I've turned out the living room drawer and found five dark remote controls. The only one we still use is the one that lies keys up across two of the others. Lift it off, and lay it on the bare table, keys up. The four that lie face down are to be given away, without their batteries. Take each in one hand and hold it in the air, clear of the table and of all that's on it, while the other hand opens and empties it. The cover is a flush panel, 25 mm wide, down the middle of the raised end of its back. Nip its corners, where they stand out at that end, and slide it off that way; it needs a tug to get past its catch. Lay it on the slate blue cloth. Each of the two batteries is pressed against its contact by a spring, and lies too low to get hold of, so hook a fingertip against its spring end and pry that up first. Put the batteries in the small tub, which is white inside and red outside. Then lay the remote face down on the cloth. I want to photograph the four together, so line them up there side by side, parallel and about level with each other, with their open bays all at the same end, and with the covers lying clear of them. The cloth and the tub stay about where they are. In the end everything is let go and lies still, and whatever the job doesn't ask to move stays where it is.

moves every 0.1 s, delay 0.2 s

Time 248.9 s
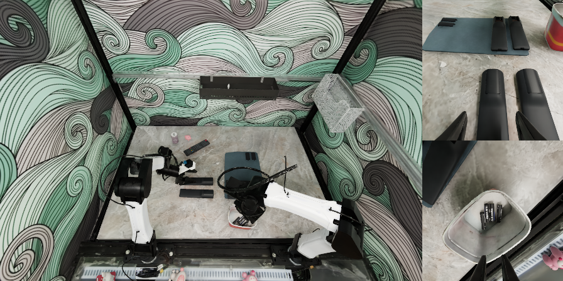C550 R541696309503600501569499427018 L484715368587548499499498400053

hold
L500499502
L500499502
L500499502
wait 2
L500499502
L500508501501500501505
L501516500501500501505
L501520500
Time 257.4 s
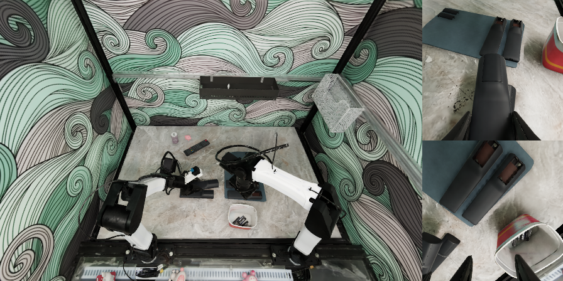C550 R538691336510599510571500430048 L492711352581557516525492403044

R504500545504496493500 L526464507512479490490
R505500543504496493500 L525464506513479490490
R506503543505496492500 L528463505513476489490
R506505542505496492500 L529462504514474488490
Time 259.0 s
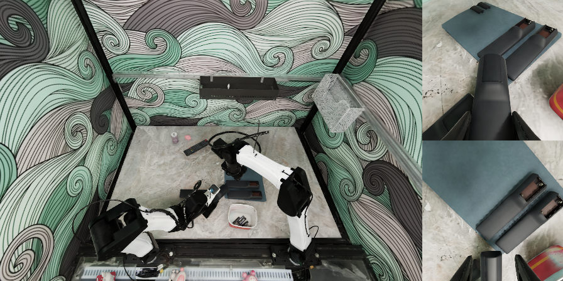C550 R533696357518597517576497435049 L507714339557558559569505428044

R497508497 L512468508506500487490
R500507499 L510474506505500490490
R501506500 L508482504504501494490
R501506500 L506491501502501497490
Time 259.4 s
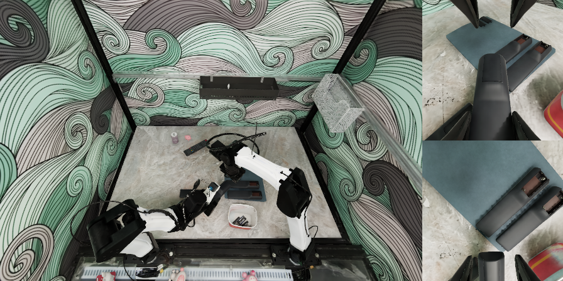C550 R532697355518597518576498435049 L509708341561549562571501429044

R501505500 L504496501
R501506500 L502498500
R501505500
R500503501
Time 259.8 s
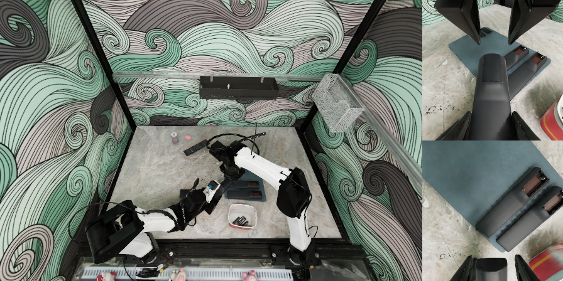C550 R532698355519597518575498434049 L510705342563546563571500429044

R500502501
hold
hold
hold
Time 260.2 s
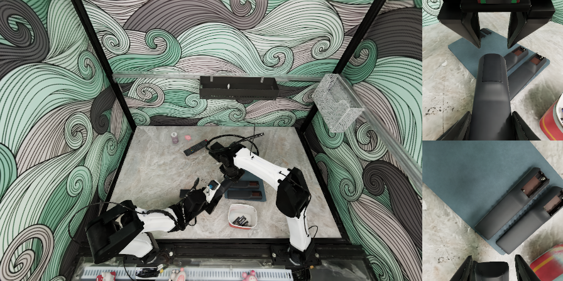C550 R532699356520596518575497433049 L510705341563546563570500429044

hold
R499503499500500500483
R497506498500500500483
R497506498500500500490
R496505497
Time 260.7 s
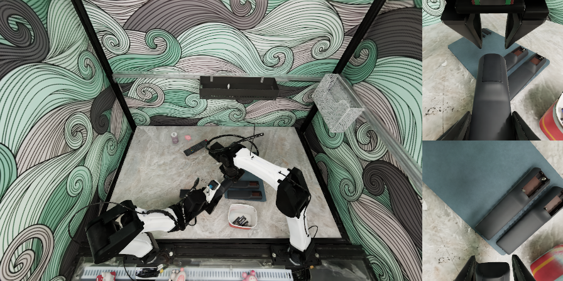C550 R532699355520596518575497433033 L510705341563546563570500429044

R496505497
R497505497
R496505497
R496505496
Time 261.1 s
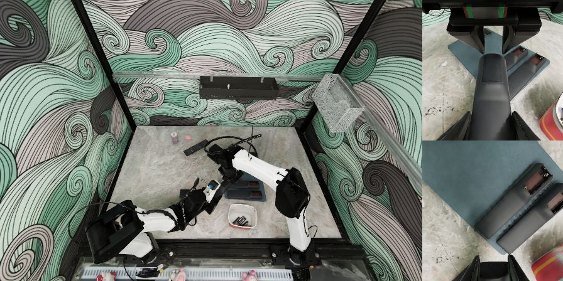C550 R531701354520596519575497434032 L510705341563546562570500429044

R496504496
R498503497
R499502498
R499502498
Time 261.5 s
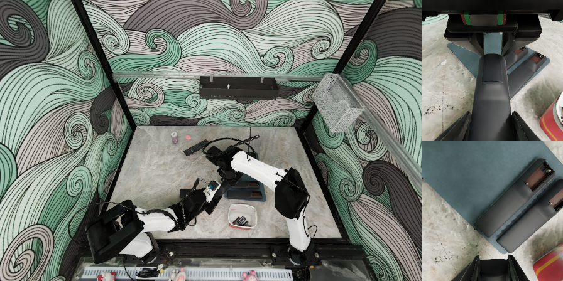C550 R530702353520596519575498434032 L510706341563547562570500429044

R499502498
R499502498
R499502498
R499502498
R499502499 L501498501
R500501499 L501498501
L501498501
L501498501
L501498501
L501498501
R500500499499499501495 L501498501
R500500499499500501495 L501498501
R500500499499500501492 L501498501
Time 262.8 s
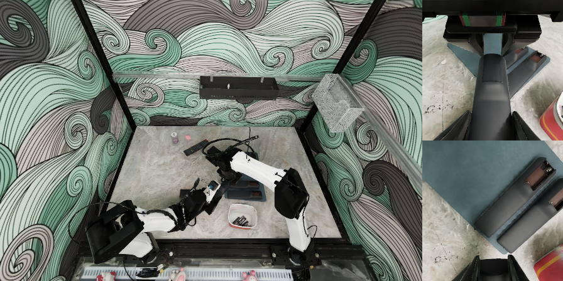C550 R530702353520596519574498433031 L510706341563547562570500429044

R499500499499500501492 L501497502
R499500499499500501492 L501497502
R499500498499500501492 L501497502
R499500498499500501495 L501497502
